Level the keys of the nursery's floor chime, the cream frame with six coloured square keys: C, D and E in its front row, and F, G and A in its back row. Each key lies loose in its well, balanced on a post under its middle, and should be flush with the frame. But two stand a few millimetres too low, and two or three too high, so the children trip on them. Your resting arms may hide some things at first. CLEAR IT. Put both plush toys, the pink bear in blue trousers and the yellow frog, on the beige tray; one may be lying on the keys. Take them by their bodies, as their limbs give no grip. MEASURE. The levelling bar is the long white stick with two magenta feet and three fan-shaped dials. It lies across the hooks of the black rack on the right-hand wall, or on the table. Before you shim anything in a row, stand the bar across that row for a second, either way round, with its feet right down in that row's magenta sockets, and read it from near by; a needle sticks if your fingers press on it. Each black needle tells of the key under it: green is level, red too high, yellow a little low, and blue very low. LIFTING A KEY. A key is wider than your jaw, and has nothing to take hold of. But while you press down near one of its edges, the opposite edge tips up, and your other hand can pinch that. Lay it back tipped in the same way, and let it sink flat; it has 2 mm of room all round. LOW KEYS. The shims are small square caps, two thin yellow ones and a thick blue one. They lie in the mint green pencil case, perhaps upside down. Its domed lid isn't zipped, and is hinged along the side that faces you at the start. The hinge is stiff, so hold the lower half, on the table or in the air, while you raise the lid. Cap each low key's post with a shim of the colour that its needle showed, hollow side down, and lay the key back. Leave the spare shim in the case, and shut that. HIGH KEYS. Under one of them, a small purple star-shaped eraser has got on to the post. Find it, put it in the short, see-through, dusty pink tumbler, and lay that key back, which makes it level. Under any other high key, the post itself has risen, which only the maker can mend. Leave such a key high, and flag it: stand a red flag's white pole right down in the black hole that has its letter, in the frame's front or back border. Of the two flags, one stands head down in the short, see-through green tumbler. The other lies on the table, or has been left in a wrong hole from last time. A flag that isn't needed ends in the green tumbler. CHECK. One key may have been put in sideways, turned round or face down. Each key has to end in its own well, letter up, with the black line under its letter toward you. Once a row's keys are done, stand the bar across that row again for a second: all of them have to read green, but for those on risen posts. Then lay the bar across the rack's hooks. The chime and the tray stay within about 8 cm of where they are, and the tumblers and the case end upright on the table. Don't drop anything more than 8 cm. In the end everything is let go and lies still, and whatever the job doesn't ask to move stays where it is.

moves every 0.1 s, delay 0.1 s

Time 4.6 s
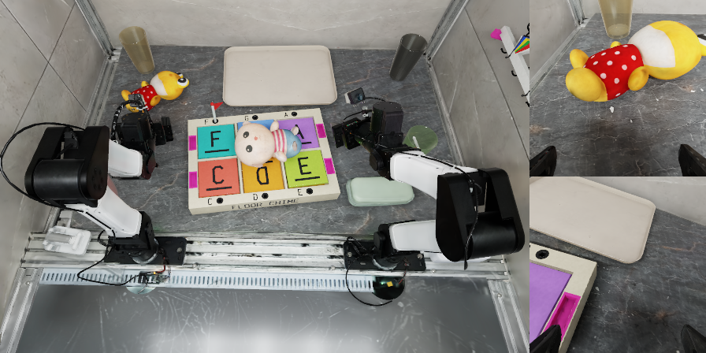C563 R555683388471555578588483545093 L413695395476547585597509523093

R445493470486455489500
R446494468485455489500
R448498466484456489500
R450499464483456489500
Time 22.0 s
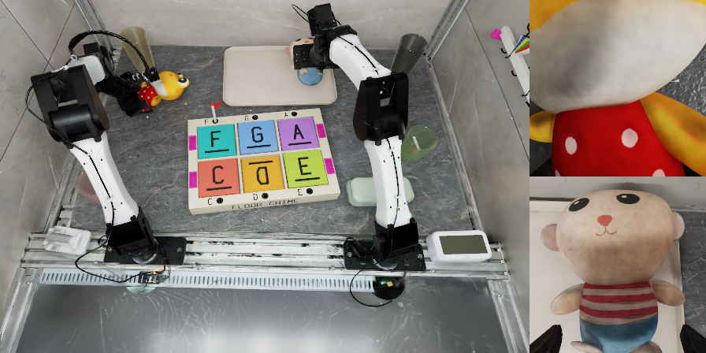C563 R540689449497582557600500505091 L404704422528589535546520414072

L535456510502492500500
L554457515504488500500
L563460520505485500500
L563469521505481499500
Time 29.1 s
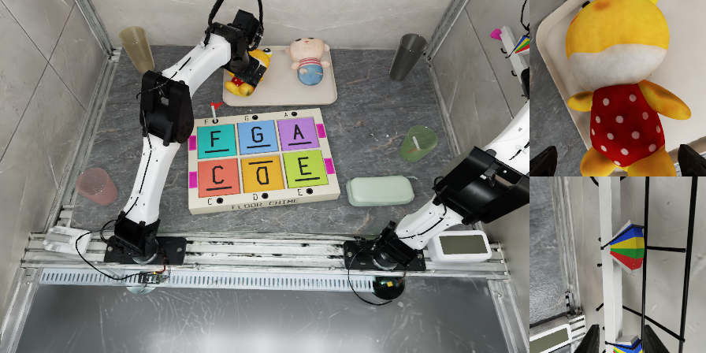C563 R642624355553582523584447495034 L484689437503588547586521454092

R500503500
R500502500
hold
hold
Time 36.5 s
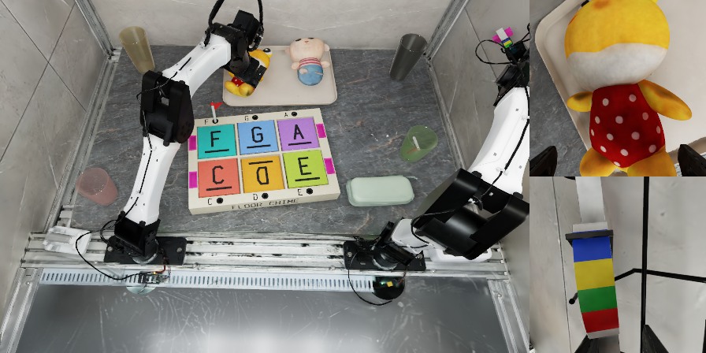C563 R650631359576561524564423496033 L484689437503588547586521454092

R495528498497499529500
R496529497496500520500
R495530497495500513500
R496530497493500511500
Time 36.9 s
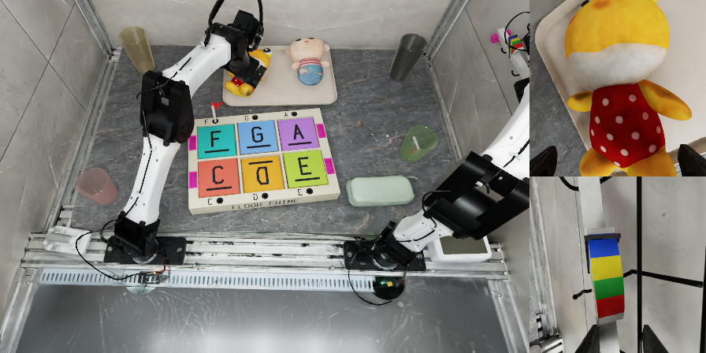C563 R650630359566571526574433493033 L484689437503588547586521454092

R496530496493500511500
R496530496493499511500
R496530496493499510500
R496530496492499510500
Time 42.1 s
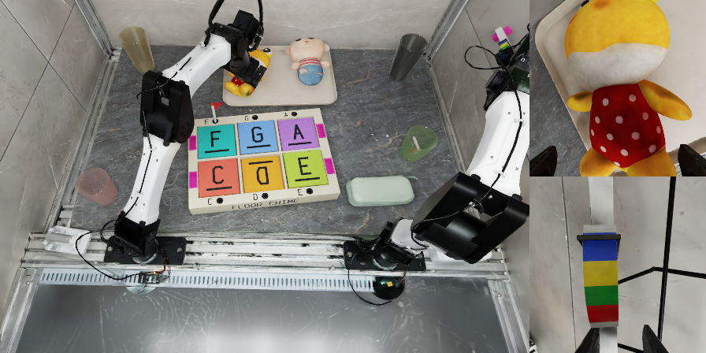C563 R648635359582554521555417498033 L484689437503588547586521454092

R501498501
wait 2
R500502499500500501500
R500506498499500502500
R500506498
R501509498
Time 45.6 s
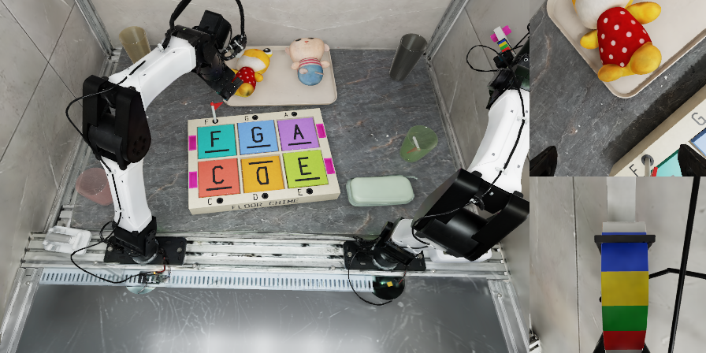C563 R645635359579558521559419502014 L468672410508589545571526435092

R437490491497493503490 L499466435503527503500
R435501481495489505490 L503469431502528503500
R437508477494487506490 L509471429502529503500
R438517479492485508490 L515478427501529503500
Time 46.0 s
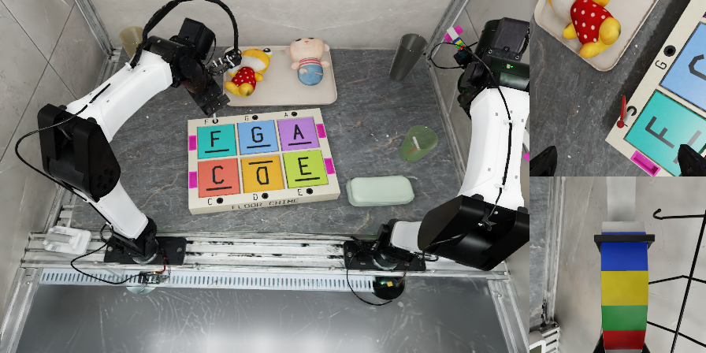C563 R625635360572563528562423516014 L466664393514588545555531422092

R437526484489482509490 L516483426500529504500
R436530491488481511490 L519488425499529504500
R436532495488480512490 L520491426499528505500
R435530498489480512490 L523496427499527505500
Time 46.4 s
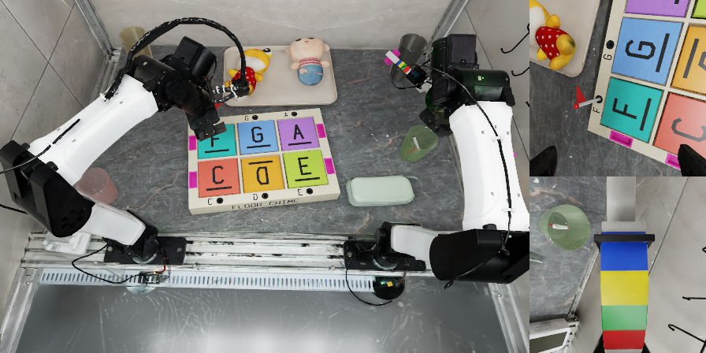C563 R601644358555575536562434543014 L472658368524588540525534409092

R435531501489480512490 L525500429499526505500
R434532504488480512490 L527505434500524505500
R434533507488480513490 L529507438500522505500
R433532509488479513490 L534512446501519505500
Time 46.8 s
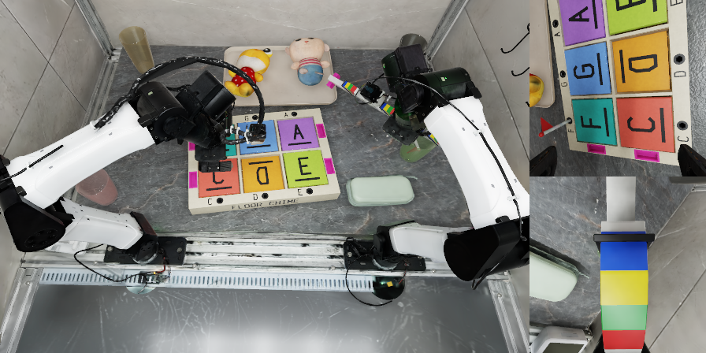C563 R579654359537586536555448566014 L483659345530590531493535406092

R432531511488479513490 L539516453501516504500
R430530514489478514490 L544523461501513504500
R428530517489476515490 L550527467501512502500
R427527519490475515490 L546522475501509500500
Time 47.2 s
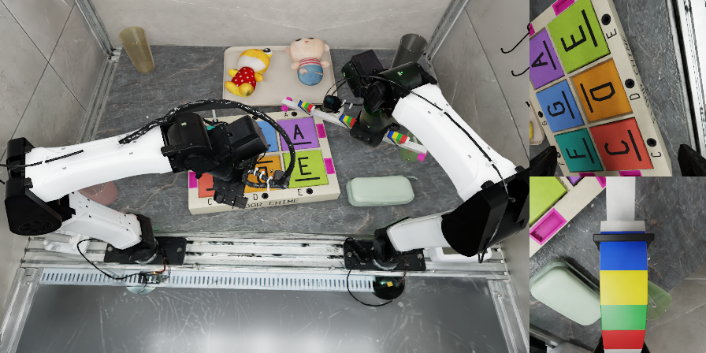C563 R560666362519594528544466583014 L496666329529592525470533411092

R425524522491474516490 L541516480501507498500
R423521525491473517490 L527506490501503496500
R422519527492472518490 L517497496501501495500
R423519530492472518490 L510491500501499495500
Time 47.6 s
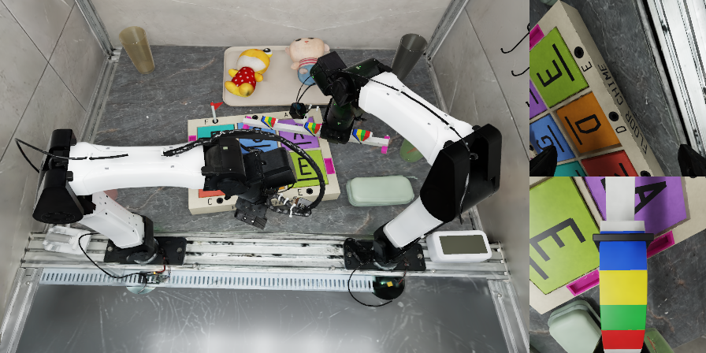C563 R540676369502599517526483595014 L504673324529593523463533413092

R424520530491471518490 L507491500500499496500
R426519533490471518490 L506492500500499496500
R428519533490471517490 L506492499500499496500
R444520523492477514490 L505492499500500496500
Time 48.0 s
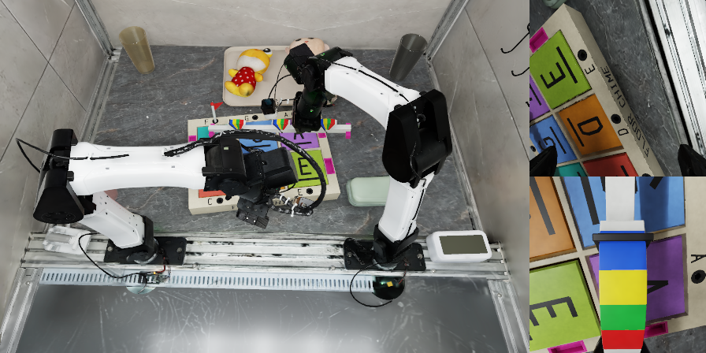C563 R520686382485599505504496600014 L505672324530593524464534413092

R461522509493482511490 L504493499500500497500
R478513496495488507490 L503495499
R485503495497492506490 L501497499
R488497497499494505490 L500498499
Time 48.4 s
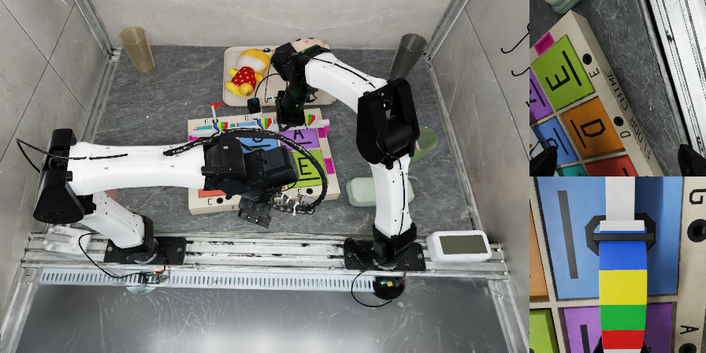C563 R513692386479598498493501600014 L506671324532592524465535413092

R489496497499495504490
R489496497499496504490
R489496498499496504490
R491497498499497503490
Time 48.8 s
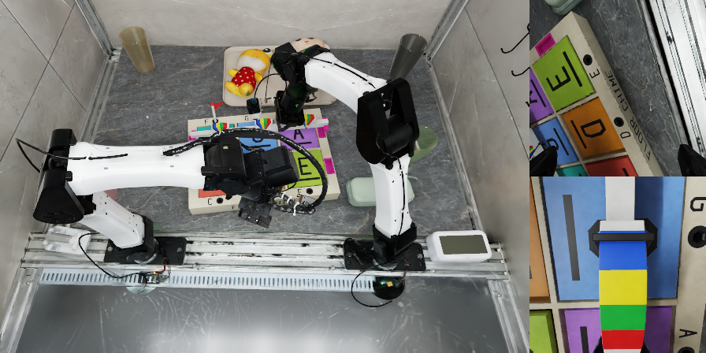C563 R512691386477597498490500600014 L506671324532592524465535413092

R494500497499498502490
R498502497
R500502498
R501502499
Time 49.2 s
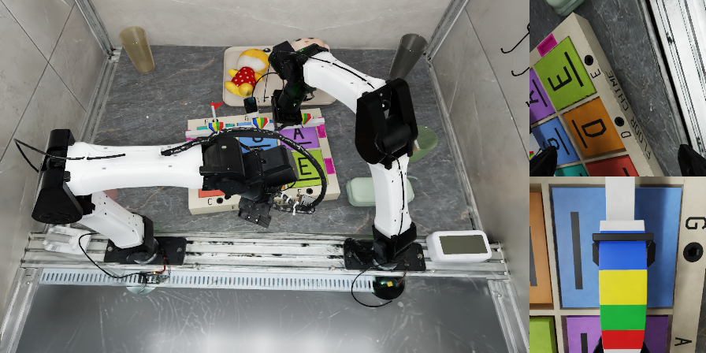C563 R510691385475597497488500599014 L506670324532592524465535413092

R502502499
R502501499
R502501499
R502501499
R502501499
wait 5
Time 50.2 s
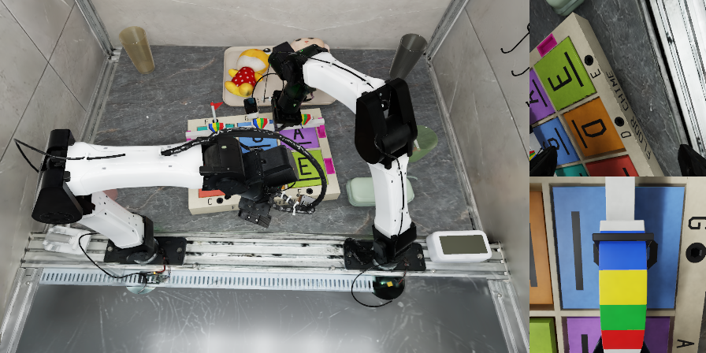C563 R510691385475597496488501599014 L506670324532592524465535413092

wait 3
R501502501
R502506500501501501490
R501508500
R499506502
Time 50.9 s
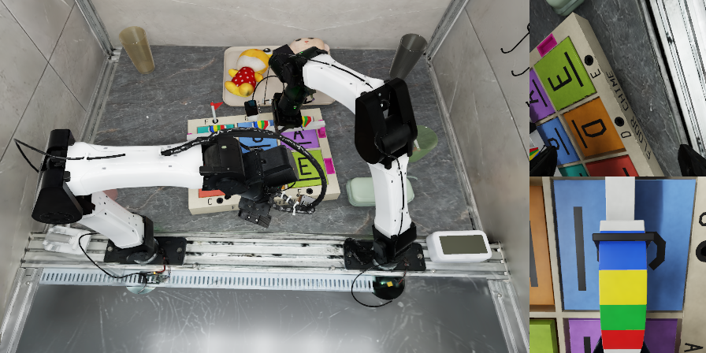C563 R511694384476597495488503599014 L506670324532592524465535413092

R497499506503500502490
R499499506503500501490
R499500505
R499501504
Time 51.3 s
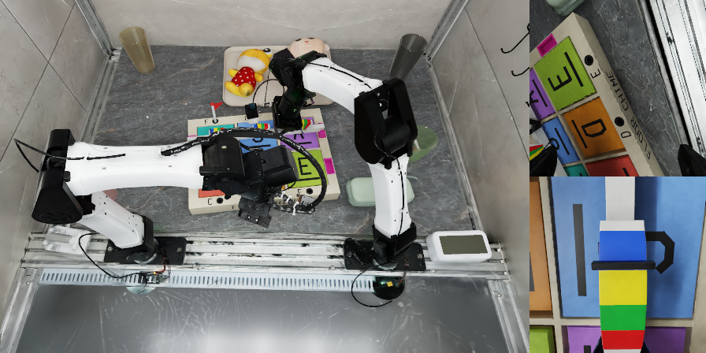C563 R511695384475597495488503599014 L506670324532592524465535413092

R499502504
R499504504
R499505504
R499506504
R499506504
R499506504
R499506504
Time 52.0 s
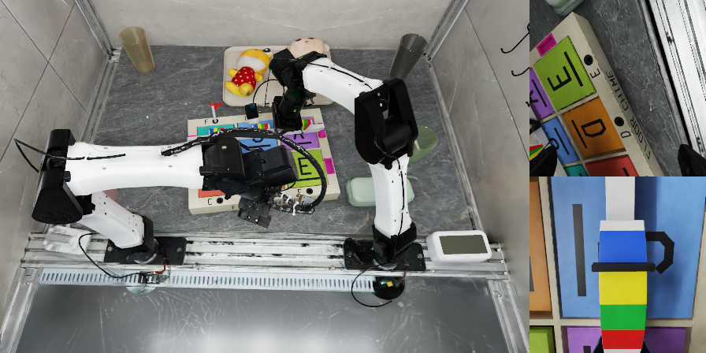C563 R511695384475597495488502599014 L506670324532592524465535413092

R499506504
R499506504
R499506504
R499506504
R499506504
R499506504
R499506504
R499506504
R499506504
R499506504
R500502504
R501497504502501500490
R501497504
R500497504
R500499504
R500500504
R500501504
R500502504
R500504504
R500505504
R500507504
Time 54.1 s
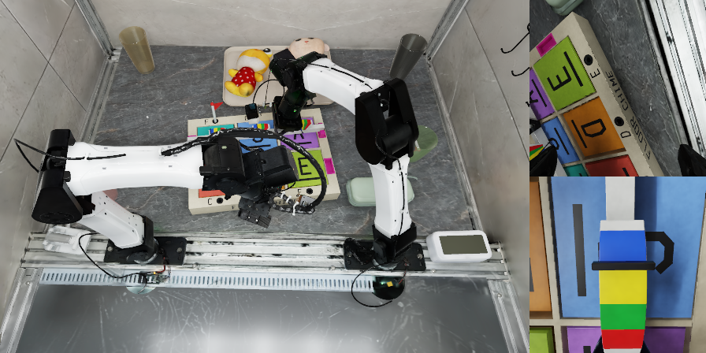C563 R511695384474597496488502599014 L506670324532592524465535413092

R500508504
R499508504
R500508504
R500508504
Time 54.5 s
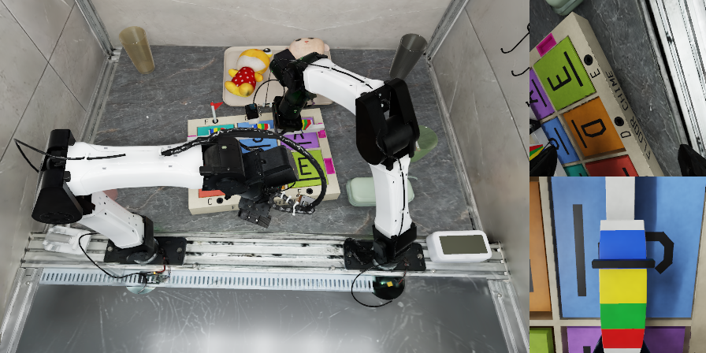C563 R511695384474597496488501599014 L506670324532592524465535413092

R500508504
R500508504
R500508504
R500508504
R500508504
R500508504
R500508504
R500508504
R500508504
R500508504
R500502504
R501497505
R501497505
R501497505
R501499505
R501500505
R500501505
R500502505
R500504505
R501505505
R501507505
R500508505
R500508505
R500508505
R500508505
R500508505
R501508505
R500508504
R500508504
R500508504
R500508504
R500508504
R500508504
R501508504
R500508504
R501502504
R501497505
R501497505
R501497505
R501498505
R501500505
R501500503
R501501501
R500499499
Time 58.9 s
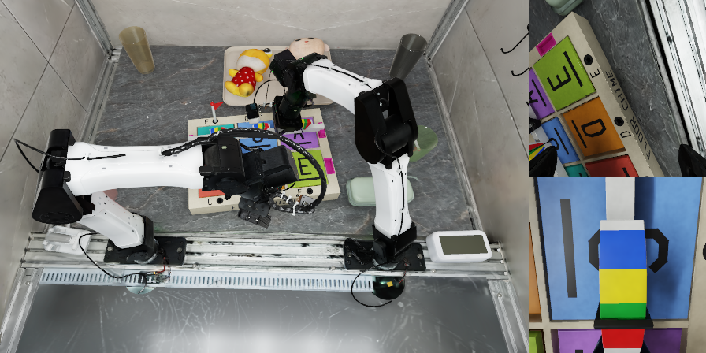C563 R511697385475597497489500599014 L506670324532592524465535413092

R500499498
R500501498
R500502497
R500502497
R500502498
R500501498
R500501498
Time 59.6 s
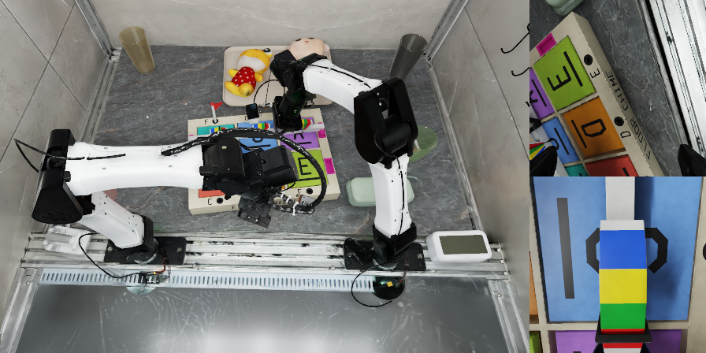C563 R511697385474597497489500599014 L506670324532592524465535413092

R500501498
R500501498
R500500498
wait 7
R501500499500501500514
R501501499500501500514
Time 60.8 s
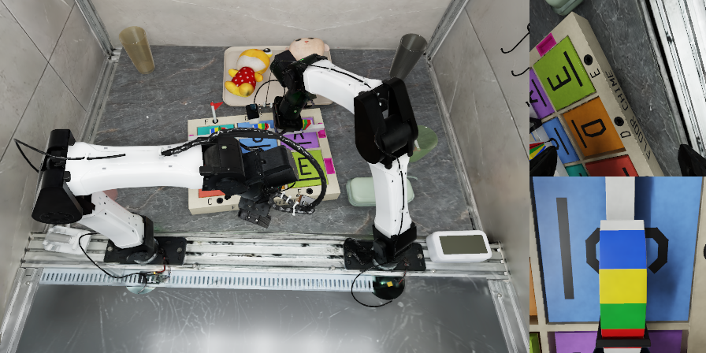C563 R511697385474597497489500599015 L506670324532592524465535413092

R501500499500501500512
R500495499
R499494499
R499494498
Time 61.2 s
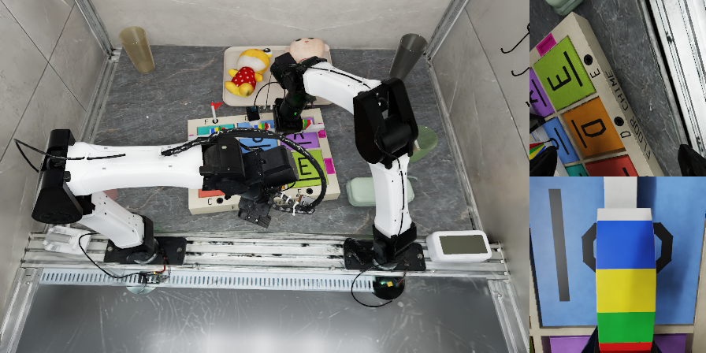C563 R512699385475597498489500599026 L506670324532592524465535413092

R499494498
R499494499
R499494500
R498494500
R498494500
R498496500
R499497500
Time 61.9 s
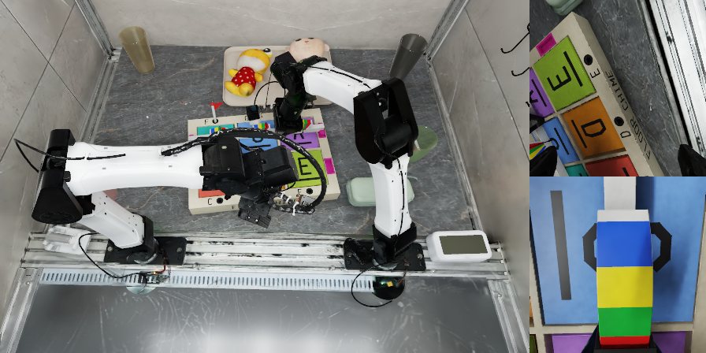C563 R512698385475597498490500599026 L506670324532592524465535413092

R499497500
R499497500
R499497500
R499497500
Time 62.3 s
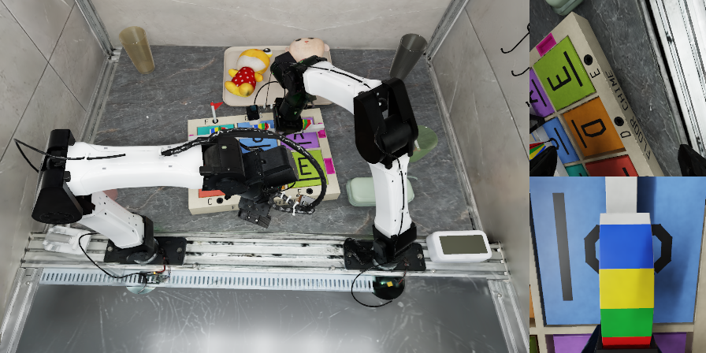C563 R511698385474597497490500599026 L506670324532592524465535413092

R500498501
hold
hold
hold
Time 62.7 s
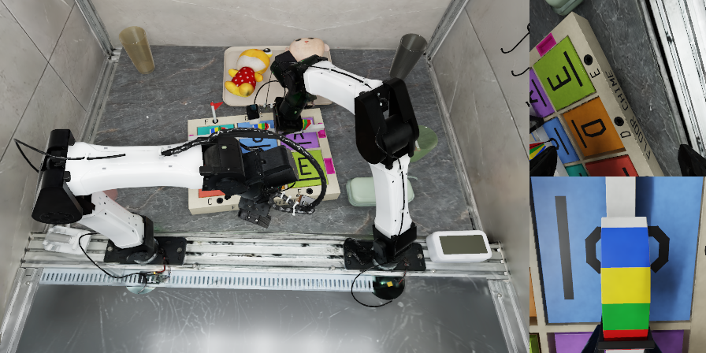C563 R511698385474597498490500599026 L506670324532592524465535413092

hold
R500500500500499500473
R500500500500499500473
R500500500500499500487
R500500500500500500487
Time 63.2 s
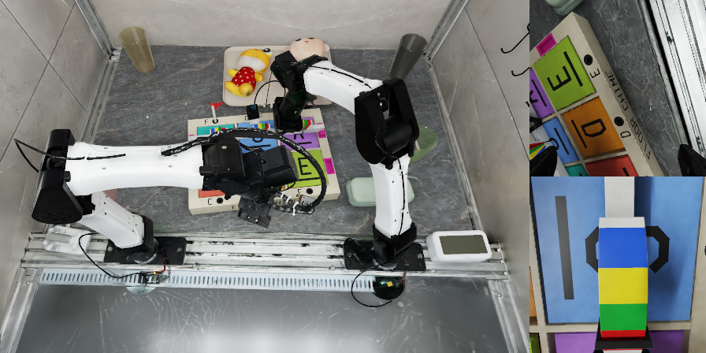C563 R511698385474597498490500599014 L506670324532592524465535413092

R500500500500500500487
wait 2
R500488499
R500476499
R502475482
R505478464
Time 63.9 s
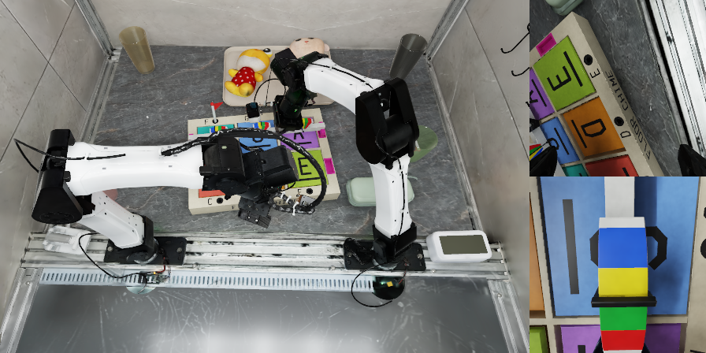C563 R511693385474596498490499599014 L506670324532592524465535413092

R509488445
R508496437
R507503440
R506506446
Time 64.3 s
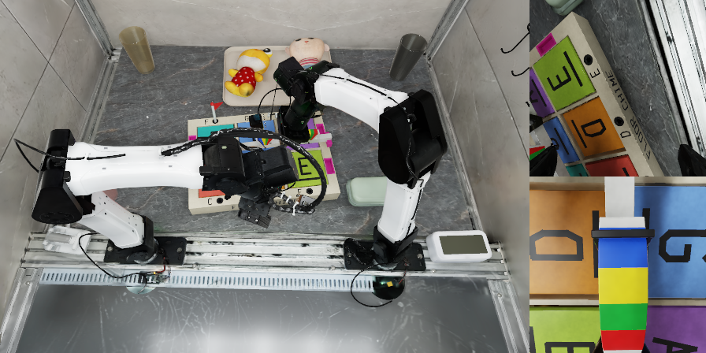C563 R514688364474596495487501599014 L506670324532592524465535413092

R504514466
R501521482501503500490
R499520498501503500490
R499516503502503500490
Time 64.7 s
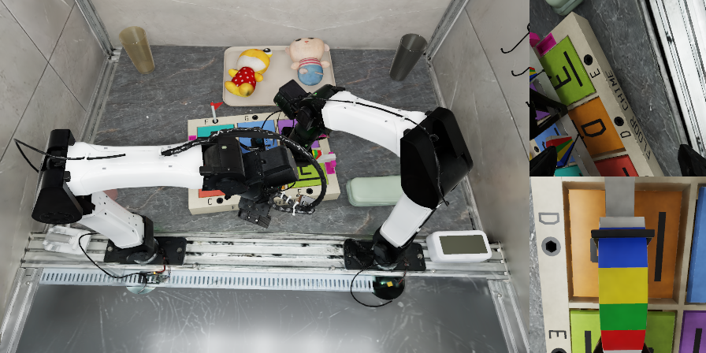C563 R515690354474596495487501599014 L506670324532592524465535413092

R499511504
R500510503
R501509501
R502509501
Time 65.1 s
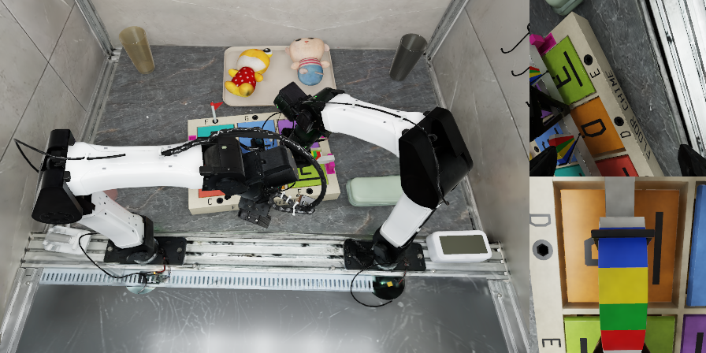C563 R514692355473596497489500599014 L506670324532592524465535413092

R502508500
R501505500
R500503500
R499502500
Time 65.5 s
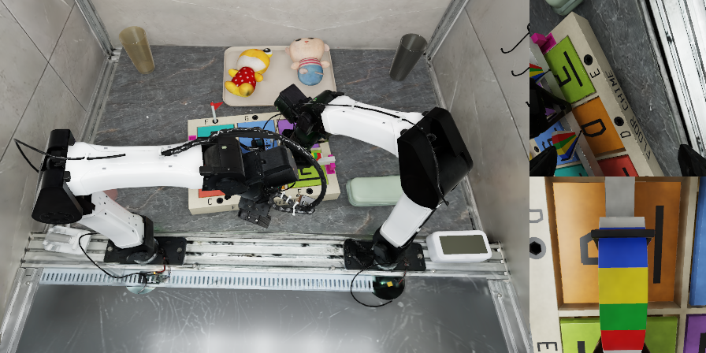C563 R515693355473596498490499599014 L506670324532592524465535413092

R500502499
R500502499
R500502499
R501502499
R500502499
R500502499
R501502499
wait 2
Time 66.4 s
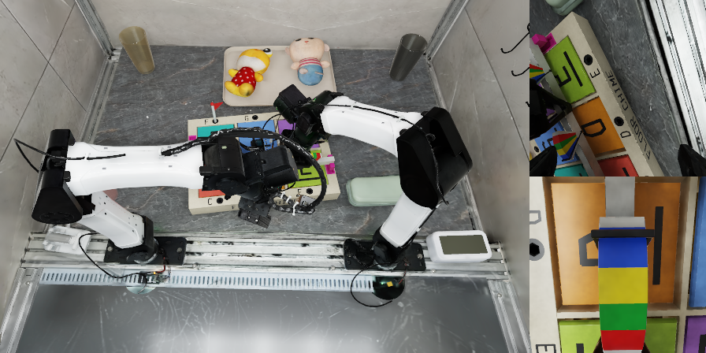C563 R515694355474597498490499599014 L506670324532592524465535413092

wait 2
R500503499
R499506499
R499506499
R498505500
R497503501
R497503502
